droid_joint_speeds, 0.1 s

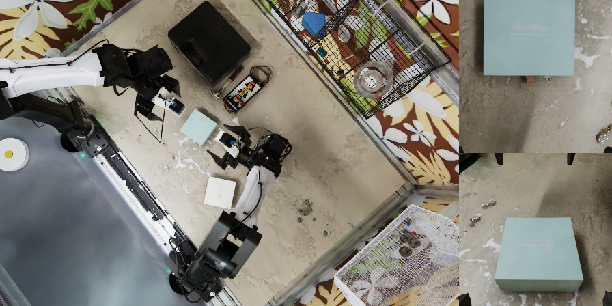R joints 19 124 81 -43 -67 -85, 326 -25 79, -28 88 -38, 96 29 -2, 94. L joints -19 86 58 -47 20 52, 270 154 100, 10 -40 -91, -96 -28 2, 94. Camera 278 -135 924, 6 7 -100, 77 -63 0

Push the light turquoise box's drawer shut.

done
